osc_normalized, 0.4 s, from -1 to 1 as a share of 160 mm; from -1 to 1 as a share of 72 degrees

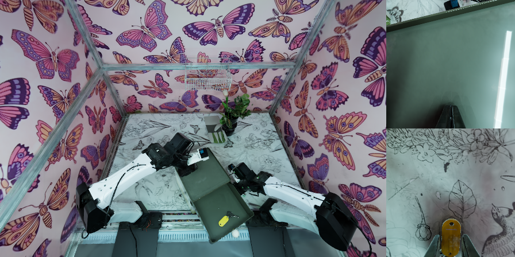R 157 -192 26, 28 14 -95, 51 -86 3, 25. L 174 38 223, 12 -58 -81, -98 -21 0, 0. Camera -153 47 902, 64 0 -77, -1 -100 -1

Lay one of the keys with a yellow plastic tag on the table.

[-0.004, -0.007, 0.004, -0.003, 0.001, -0.004, 0.23, -0.004, -0.003, 0.000, 0.000, 0.000, 0.000, 1.00]
